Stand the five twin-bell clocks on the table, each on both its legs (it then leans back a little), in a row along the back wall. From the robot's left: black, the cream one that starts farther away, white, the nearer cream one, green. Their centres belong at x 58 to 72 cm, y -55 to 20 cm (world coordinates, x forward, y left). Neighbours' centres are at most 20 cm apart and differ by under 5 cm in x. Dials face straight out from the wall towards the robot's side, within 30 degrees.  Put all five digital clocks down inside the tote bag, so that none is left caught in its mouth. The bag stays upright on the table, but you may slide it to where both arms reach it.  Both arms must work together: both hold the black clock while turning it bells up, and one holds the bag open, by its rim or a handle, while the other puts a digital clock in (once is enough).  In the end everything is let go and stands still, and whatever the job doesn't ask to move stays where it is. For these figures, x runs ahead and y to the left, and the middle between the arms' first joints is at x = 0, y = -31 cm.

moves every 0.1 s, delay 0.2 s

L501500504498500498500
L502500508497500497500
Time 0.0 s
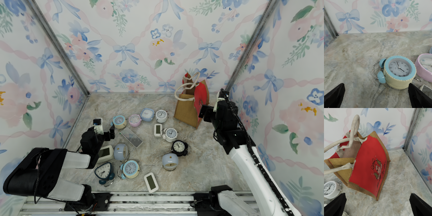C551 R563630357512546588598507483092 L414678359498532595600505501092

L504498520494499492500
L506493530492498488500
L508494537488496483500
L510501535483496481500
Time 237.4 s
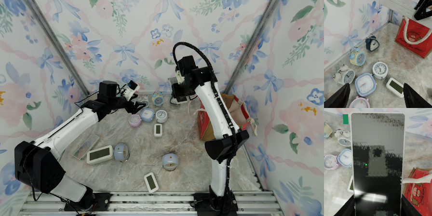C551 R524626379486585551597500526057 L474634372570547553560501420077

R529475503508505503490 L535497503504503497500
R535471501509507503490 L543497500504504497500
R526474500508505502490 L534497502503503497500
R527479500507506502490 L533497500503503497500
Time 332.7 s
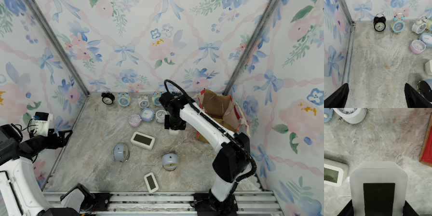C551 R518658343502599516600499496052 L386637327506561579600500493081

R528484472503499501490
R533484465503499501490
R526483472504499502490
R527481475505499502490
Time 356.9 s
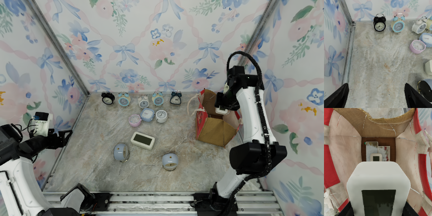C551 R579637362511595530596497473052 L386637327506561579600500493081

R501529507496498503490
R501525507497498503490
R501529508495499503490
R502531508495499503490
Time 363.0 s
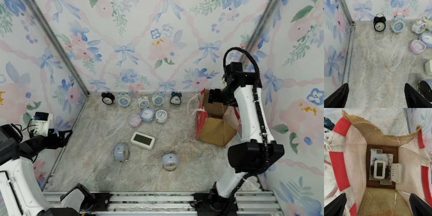C551 R574630367510592539598497481091 L386637327506561579600500493081

R462480508506483499500
R461485509505482499500
R458488508504481499500
R457490505504481499500
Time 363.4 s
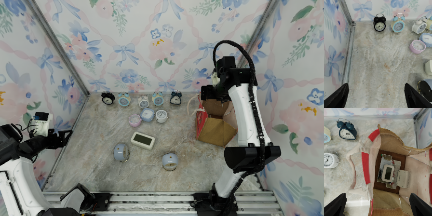C551 R562623369505589546600496497091 L386637327506561579600500493081

R458490504504482500500
R456493502503481500500
R456496501502481500500
R457499500501481500500
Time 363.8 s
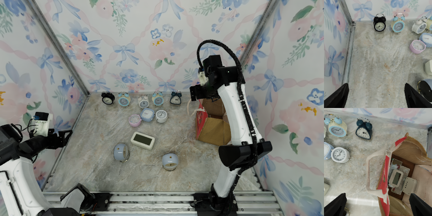C551 R548623370499588547599494515091 L386637327506561579600500493081

R456501498501481500500
R456501496501481500500
R456501495501481500500
R455502494501481501500
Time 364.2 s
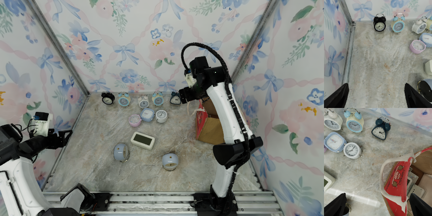C551 R535626370493589544594492532091 L386637327506561579600500493081

R455502493501481501500
R456502492501481501500
R455502490501481501500
R455503489501481501500
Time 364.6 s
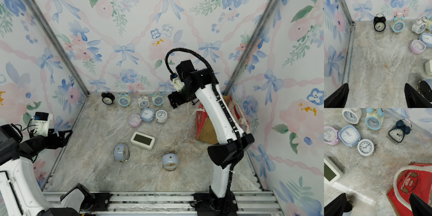C551 R521629367487591540587491549091 L386637327506561579600500493081

R456503489501482501500
R458507489501482501500
R460511490500483501500
R462514491499484501500
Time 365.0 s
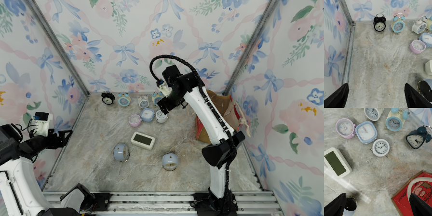C551 R508633362483592534576490564091 L386637327506561579600500493081

R464522492498485501500
R466529492497486500500
R468532492496487499500
R475519497498490501500
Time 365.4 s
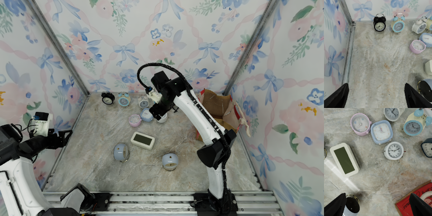C551 R497640358481594528566491575091 L386637327506561579600500493081

R476519496498491502500
R477522493498490501500
R473529489497489500500
R476520492498490502500
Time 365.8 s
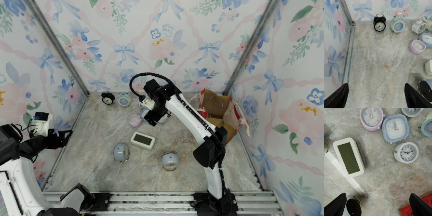C551 R491650355483596522559492581091 L386637327506561579600500493081

R477522491497490502500
R479524490497490501500
R477530486496489500500
R479524488497491501500
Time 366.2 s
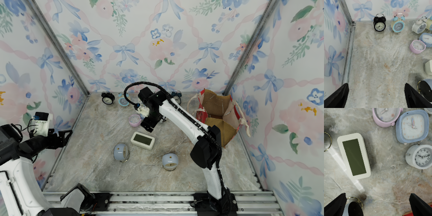C551 R486658351485598516552494585091 L386637327506561579600500493081

R480526487497491501500
R482526488497491501500
R482527487497491501500
R483522490497492502500
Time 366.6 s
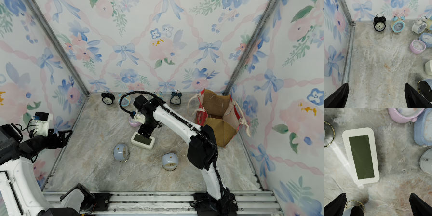C551 R482668346488599511544495590091 L386637327506561579600500493081

R486520492497493502500
R489516495498495503500
R490515496498496503500
R490514496498496503500
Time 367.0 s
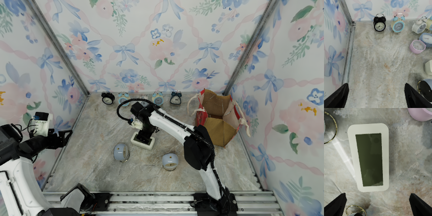C551 R479676342491599507539497592091 L386637327506561579600500493081

R490512496499496503500
R491510496499496503500
R492509497499496503500
R492508499499497504500
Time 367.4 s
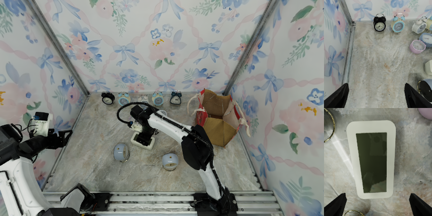C551 R478681341491599506537497593091 L386637327506561579600500493081

R493509500499498504500
R494508499499498503500
R494504500499498503500
R493501500499498504500
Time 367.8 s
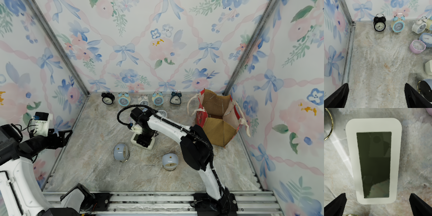C551 R478684340491599506536497593091 L386637327506561579600500493081

R494501499499498503500
R495501499498498503500
R495500498498498503500
R496500499498498503500
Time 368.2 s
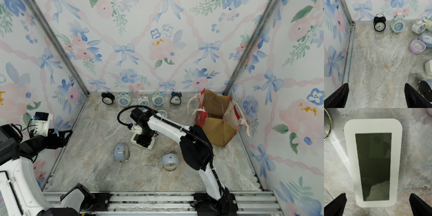C551 R477684341490599507536497593091 L386637327506561579600500493081

R497500500
hold
hold
hold
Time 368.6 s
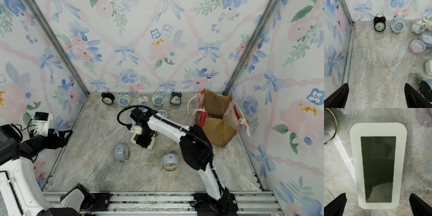C551 R476685340488599505534500594091 L386637327506561579600500493081

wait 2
R498500502
R496501503
R494508504501499500500
R493512505
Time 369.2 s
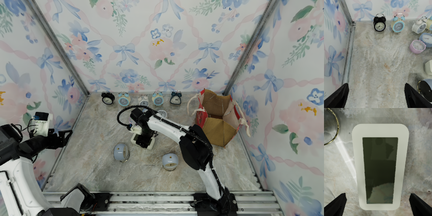C551 R476685340488599504534500594091 L386637327506561579600500493081

R494508505
R496509504
R498510502
R500512501
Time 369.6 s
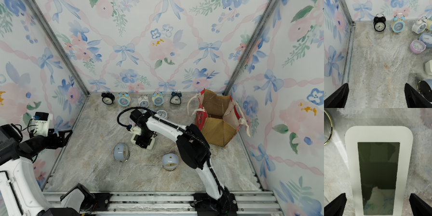C551 R474689341488599504533500594091 L386637327506561579600500493081

R501513500
R500512501
R500508501
R500507501
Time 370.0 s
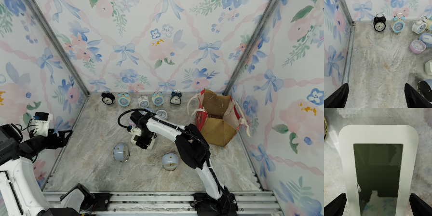C551 R474692341487599504533500594091 L386637327506561579600500493081

R501508500
R501509500
R501507500
R501504500
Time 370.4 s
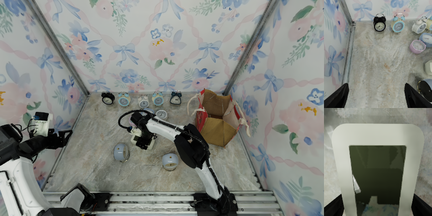C551 R474694341487599505533500594091 L386637327506561579600500493081

R501502500
hold
R501502500
hold
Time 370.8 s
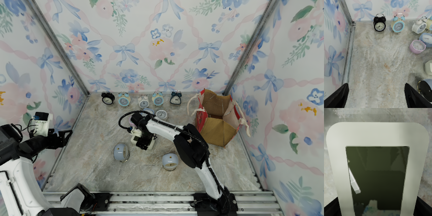C551 R474695341487599505533500594091 L386637327506561579600500493081

hold
hold
R501501500500500499460
R501501500500500499460
R501500500500500499476
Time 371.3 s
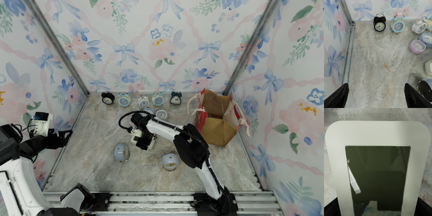C551 R474695341487599505533500594082 L386637327506561579600500493081

R501500500500500499481
R501500500500500499481
R501500500500500499481
R501496500
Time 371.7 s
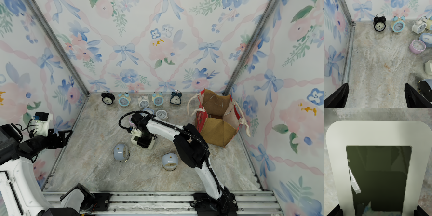C551 R474695341487599505533500594070 L386637327506561579600500493081

R500492500
R500480501
R500468500
R500452503
R500441505502501503490
R507433511503505504490
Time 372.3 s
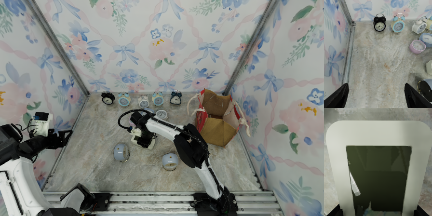C551 R475692341490599503533500594070 L386637327506561579600500493081

R516432515503508504490
R528429522505513506490
R536426529507517507490
R541423530509520509490
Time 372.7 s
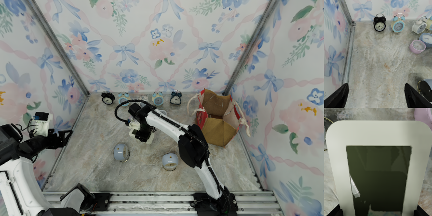C551 R475678345488599506536499593070 L386637327506561579600500493081

R528434519508514508490
R527431517510514509490
R532429516511515510490
R538424518512518511490
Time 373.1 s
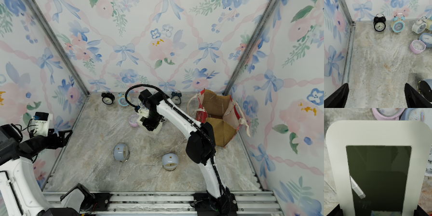C551 R487665355487598512551496586070 L386637327506561579600500493081

R531433514511514510490
R535430516513516511490
R537430516514517511490
R542427517516519512490
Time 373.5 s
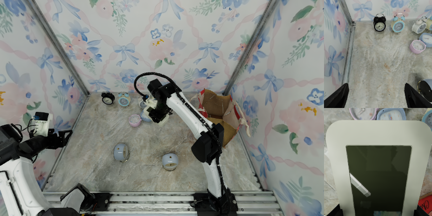C551 R496652361485597520563494577070 L386637327506561579600500493081

R531436512515515511490
R535433513517516512490
R539431513519517512490
R545425515521519513490
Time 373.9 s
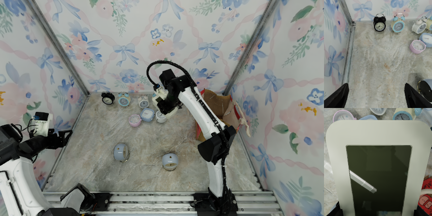C551 R508641367484594530575492566070 L386637327506561579600500493081

R534434511519515512490
R536429511521516512490
R538427509523517512490
R545421507525519513490
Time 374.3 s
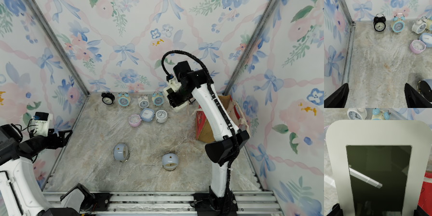C551 R521631371485590541585491552070 L386637327506561579600500493081

R535430504522515511490
R539426503524516511490
R540427500525516511490
R547426497525518511490
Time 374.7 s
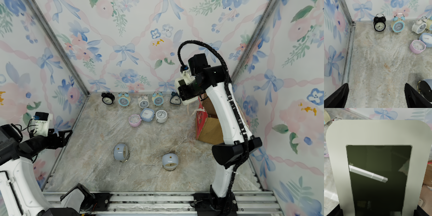C551 R533619373488584552593491536070 L386637327506561579600500493081

R536434496523514510490
R535447495518515508490
R535460496514515507490
R527466497512512506490
